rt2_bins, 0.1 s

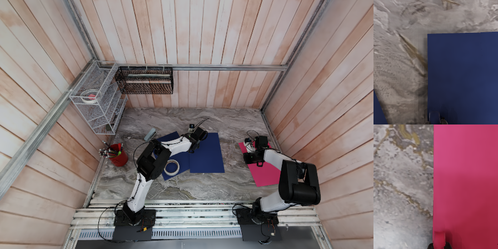R 310 -334 15, 35 6 -94, 14 -99 -1, 8. L 431 20 28, 61 5 -79, 0 -100 -6, 8. Camera -115 51 892, 63 -1 -78, -1 -100 0

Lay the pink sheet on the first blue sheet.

0 128 128 128 128 129 128 255 128 128 128 128 129 128 255
